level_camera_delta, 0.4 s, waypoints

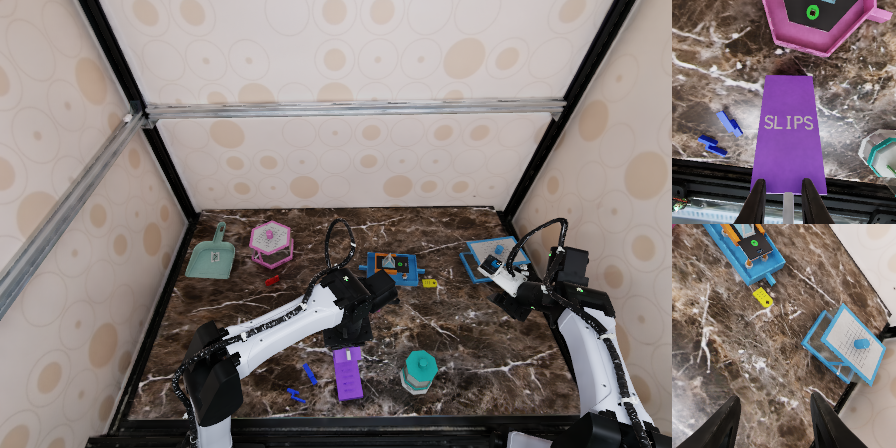R 383 709 431, -22 77 60, 64 -36 68, 51. L 15 755 326, -2 99 10, 99 1 15, 24. Camera 907, -1 74 67, 100 1 0

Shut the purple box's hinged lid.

R500500500500500500501 L503504487475502495501
